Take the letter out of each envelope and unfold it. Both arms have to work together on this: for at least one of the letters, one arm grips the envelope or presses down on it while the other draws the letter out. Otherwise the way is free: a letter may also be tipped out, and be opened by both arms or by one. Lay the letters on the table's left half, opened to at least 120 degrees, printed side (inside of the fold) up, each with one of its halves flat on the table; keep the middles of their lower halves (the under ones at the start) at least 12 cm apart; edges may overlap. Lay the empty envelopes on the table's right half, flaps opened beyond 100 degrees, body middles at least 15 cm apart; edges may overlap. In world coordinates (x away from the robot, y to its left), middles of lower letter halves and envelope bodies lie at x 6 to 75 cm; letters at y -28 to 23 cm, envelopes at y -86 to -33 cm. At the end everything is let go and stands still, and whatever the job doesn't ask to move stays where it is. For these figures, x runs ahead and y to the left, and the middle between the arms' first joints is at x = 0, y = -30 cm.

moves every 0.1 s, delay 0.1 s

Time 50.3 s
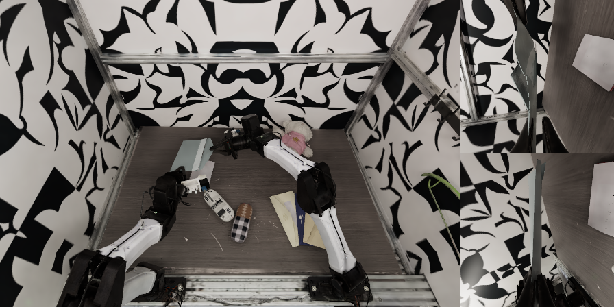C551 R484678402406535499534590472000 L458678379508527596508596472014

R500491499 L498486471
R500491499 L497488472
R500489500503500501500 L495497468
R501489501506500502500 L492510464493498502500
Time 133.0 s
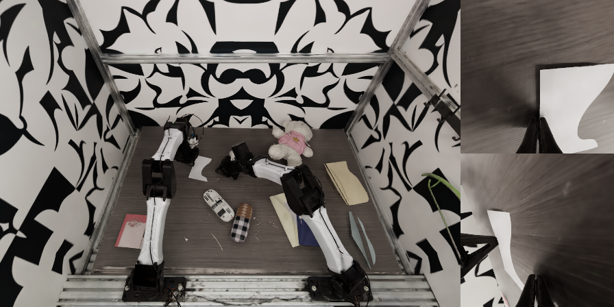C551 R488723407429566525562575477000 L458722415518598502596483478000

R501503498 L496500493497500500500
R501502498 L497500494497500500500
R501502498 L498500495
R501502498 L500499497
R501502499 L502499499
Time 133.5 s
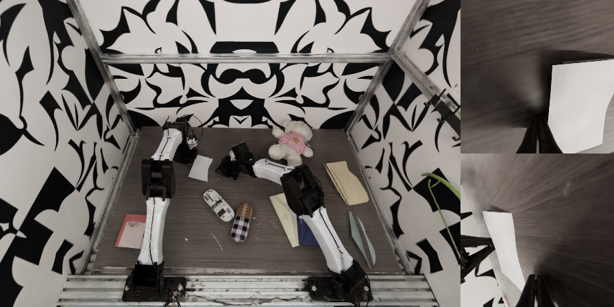C551 R488723407429566525562575477000 L457722414516599500596484478000

R501502498
R501502498 L502499501
R501503498 L502499501
R501503498 L502499501
R501502498 L502499501
R501502499 L502499501
R501502498 L501499501
R501502499 L502499501
R501502499 L502499501
R501502499
R501502499
R501502499
R501502499
R501502499
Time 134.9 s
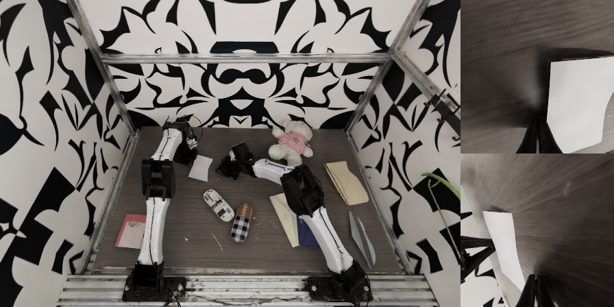C551 R488723407429566525562575478000 L457722413517599499596483478000

R501502499 L500498501
R500503499 L500497501
R499503499 L500497501
R499503500 L501497500
R499503499 L501498499
R499503500 L502499498
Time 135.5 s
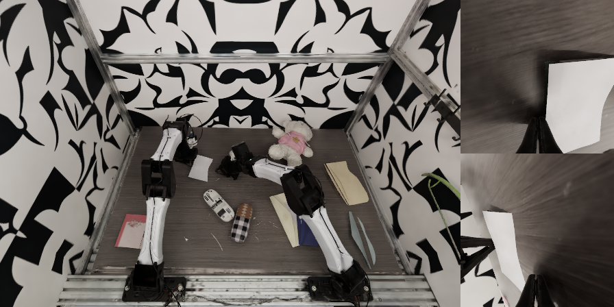C551 R488723407429566525562575478000 L457721414517599500596483478000

R499503500 L505500498
R499503500 L508500497
R499503499 L512500496
R499504499 L515500495
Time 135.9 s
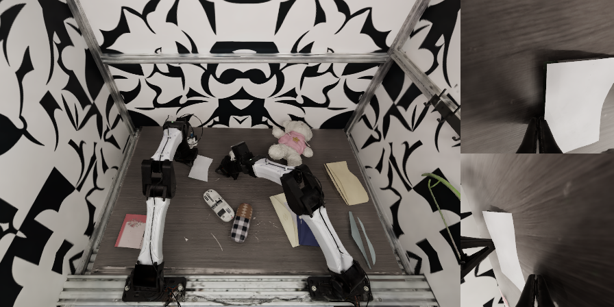C551 R488723407429566525562575477000 L458721414517599499596483478000

R499504499 L513498497
R499504499 L512496498
R500503499 L513496498
R500503499 L514497498
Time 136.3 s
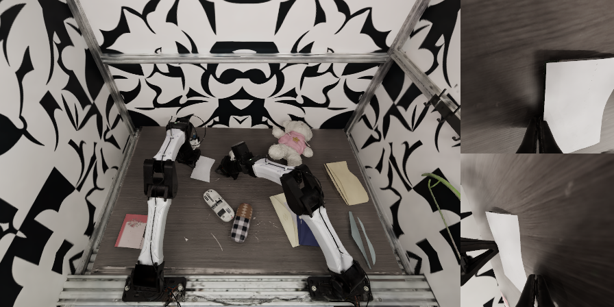C551 R488723407429566525562575477000 L460722413517599498596483478000

R500504499 L515497497
R500503499 L514497497
R500503499 L511497498
R500504499 L508497498
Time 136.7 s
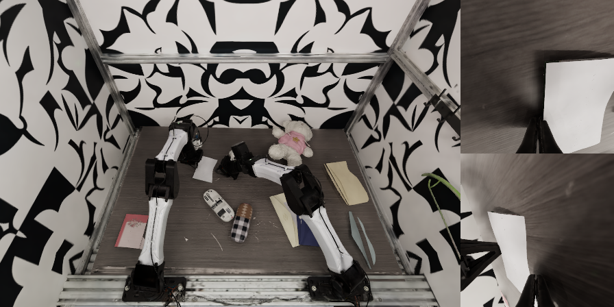C551 R488723407429566525562575478000 L463722412516599499596484478000

R500504499 L507497499
R500503499 L507496499
R500503499 L507497499
R500503499 L507496499
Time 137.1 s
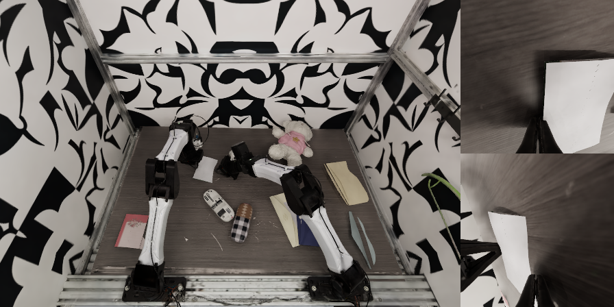C551 R488723407429566525562575478000 L463722412516599499596484478000

R500503499 L506497498
R500504499 L506497499
R500503499 L506497499
R500503499 L505497499
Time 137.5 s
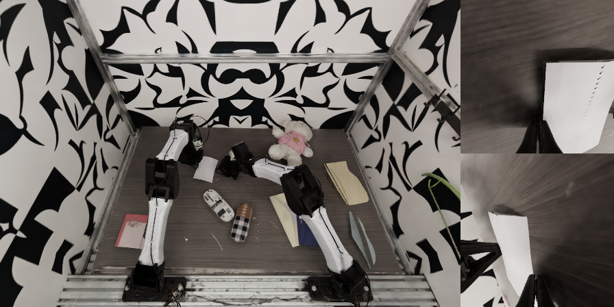C551 R488723407429566525562575478000 L463722412516599499597484479000

R500503499 L504497499
R500503499 L503497499
R500503499 L503497499
R500503499 L497496501
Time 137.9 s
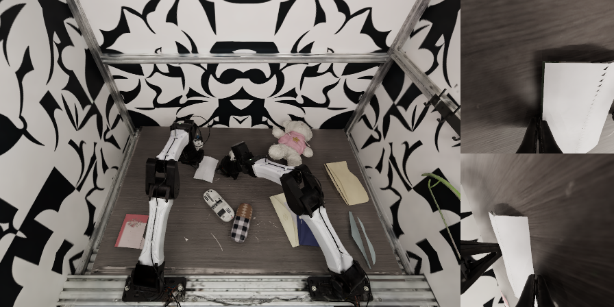C551 R488723407429566525562575478000 L464722412516599499597484479000

R500504499 L490495502
R500503499 L487494503
R500503499 L484494503
R500503499 L484495503
R500503499 L485499503
R500503499 L486499503
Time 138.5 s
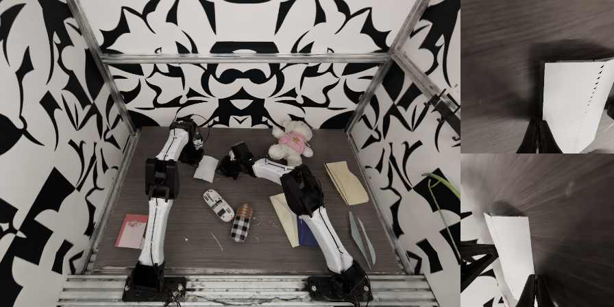C551 R488723407429566525562575478000 L464720412517599499596483478000

R500503499 L486500503
R500503499 L490502502
R500503499 L493503501
R500503499 L493503501
